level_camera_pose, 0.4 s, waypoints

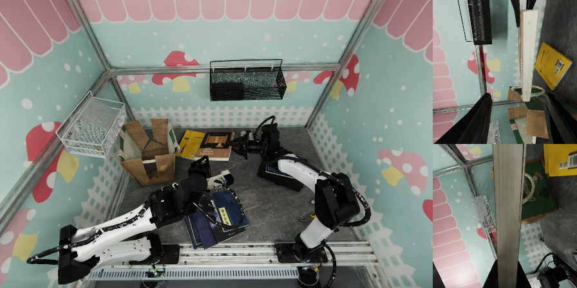R 51 622 510, -95 18 25, 11 95 -28, 14. L -40 574 375, 24 25 94, 9 96 -28, 56. Camera 890, 0 77 64, 100 0 0
R513656378405518525511595472014 L490643344524525594509596472056

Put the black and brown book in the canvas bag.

R513657378405519525512595470000 L498650354520535591510592462056
